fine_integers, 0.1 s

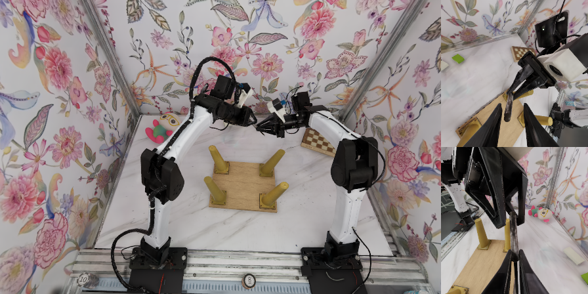R 429 -70 235, -4 98 -21, 100 2 -8, 12. L 424 -31 282, 30 -72 -62, -61 -65 46, 34. Camera -148 75 858, 61 1 -79, 0 -100 -1
42901,-6974,23541,-13727,-13195,-10238,1245,42367,-3089,28190,22581,-6353,6993,3412

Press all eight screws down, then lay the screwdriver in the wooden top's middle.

42901,-6975,23543,-13734,-13204,-10230,0,42746,-3504,27464,22574,-6402,6713,3356
